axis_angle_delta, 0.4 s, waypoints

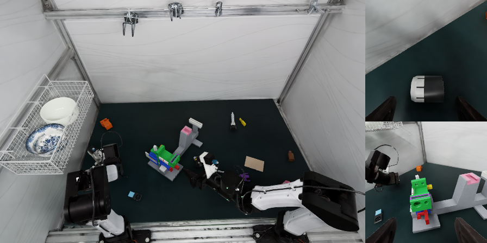R 232 31 167, 70 71 -12, 69 -71 -14, 77. L 321 458 39, 46 62 -64, 79 -61 -2, 81. Camera -129 82 875, 64 -2 -77, -4 -100 -1

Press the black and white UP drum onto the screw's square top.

right position: 0.0 0.0 -0.1; rotation: -0.81 0.58 -0.09 0.6; gripper: 7.9
left position: 1.2 1.4 0.4; rotation: 0.67 -0.73 0.12 4.4; gripper: 8.2
